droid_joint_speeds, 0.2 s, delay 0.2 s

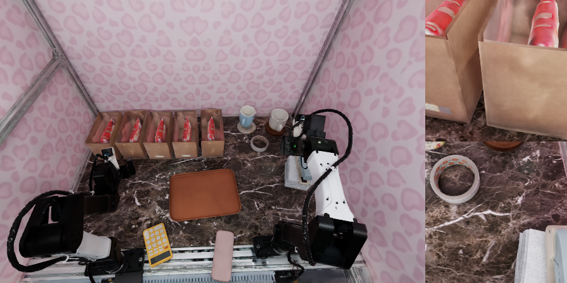R joints -17 68 65 -49 -3 -6, 309 -390 232, 60 -12 -79, -17 -99 2, 71. L joints 2 85 19 46 -4 -2, 380 330 112, 93 10 -36, 11 -99 1, 94. Camera -137 -26 881, 61 -7 -79, -10 -100 1

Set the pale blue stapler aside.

[-0.31, 0.56, 0.88, -0.50, 0.10, -0.22, 0.26, 0.00, 0.00, 0.00, 0.00, 0.00, 0.00, 0.00]
